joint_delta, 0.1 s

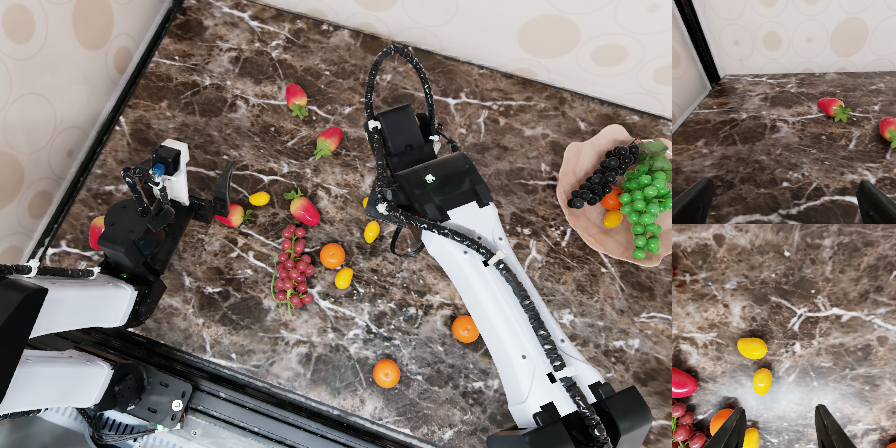R joints 40 127 116 -64 9 38, 394 -11 120, 29 4 -96, 2 -100 -3, 47. L joints 1 93 11 68 -4 3, 363 317 106, 97 7 -23, 6 -100 -7, 94. Camera 156 14 748, 27 9 -96, 33 -94 0

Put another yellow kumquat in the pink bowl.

R560505466506523570499
